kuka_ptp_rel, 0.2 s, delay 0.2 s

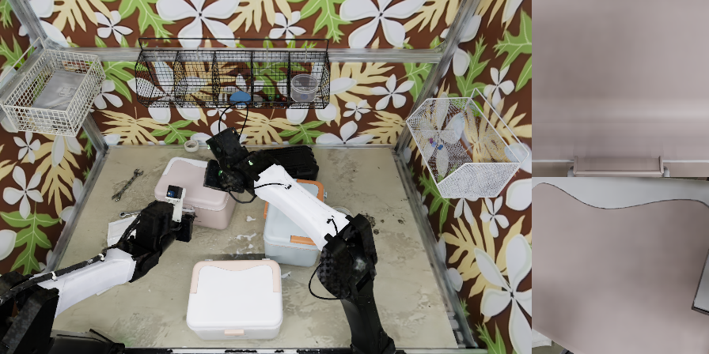R joints 41 120 118 -47 -1 44, 410 76 219, 47 46 -75, 9 -88 -47, 0. L joints -24 80 35 12 -11 -8, 366 173 112, 81 -17 -56, -21 -98 0, 42. Camera -106 -59 876, 63 0 -78, 0 -100 0

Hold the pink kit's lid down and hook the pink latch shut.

L: PTP_REL {A1 -0.03, A2 0.17, A3 -0.03, A4 0.19, A5 -0.02, A6 -0.01}
L: GRIP(29.9)
